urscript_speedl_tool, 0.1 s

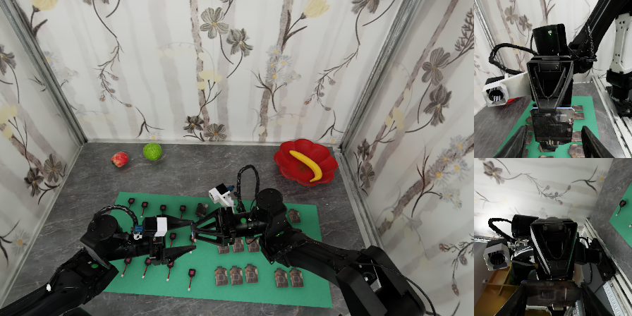R -73 614 309, -98 1 -18, -2 99 15, 51. L -93 619 301, 98 1 19, 19 16 -97, 57. Camera 874, 3 74 67, 100 -4 0

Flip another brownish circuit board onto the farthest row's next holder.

speedl(in_tool([0.000, 0.000, 0.000, 0.00, 0.00, 0.00]), a=5) # right
rq_move(147) # right
speedl(in_tool([0.010, -0.006, 0.001, 0.05, 0.02, 0.05]), a=5) # left
rq_move(114) # left
